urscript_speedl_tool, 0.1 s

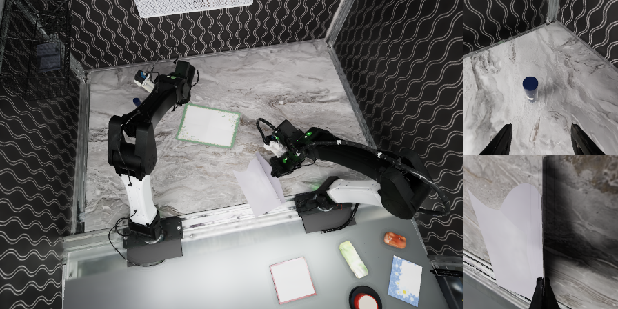R 154 850 267, -34 93 -16, 84 38 39, 1. L -291 759 528, -73 59 35, 40 -4 91, 62. Camera 889, 0 93 37, 100 0 0

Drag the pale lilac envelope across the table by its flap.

speedl(in_tool([-0.005, 0.001, 0.003, 0.00, 0.00, 0.00]), a=5) # right
rq_move(255) # right
speedl(in_tool([0.007, 0.003, -0.041, -0.03, -0.16, -0.02]), a=5) # left
rq_move(85) # left
